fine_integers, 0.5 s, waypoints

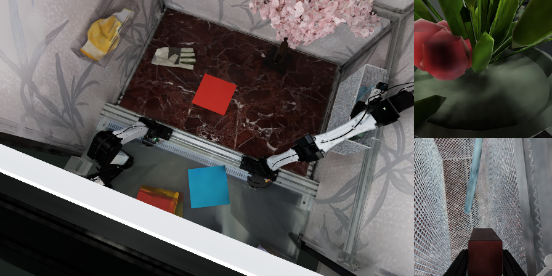R 324 -567 319, 43 -22 -88, -9 -98 20, 36. L -422 457 42, -87 46 -16, 47 88 1, 78. Camera -177 -76 1176, 19 8 -98, 36 -93 0
32440,-56741,31926,28523,-662,6568,3584,-42204,45703,4183,-4162,-16907,-3653,7767

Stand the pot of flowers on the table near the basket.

32488,-56734,31972,28473,-711,6641,5098,-42109,45349,4267,-4001,-17522,-3480,3648
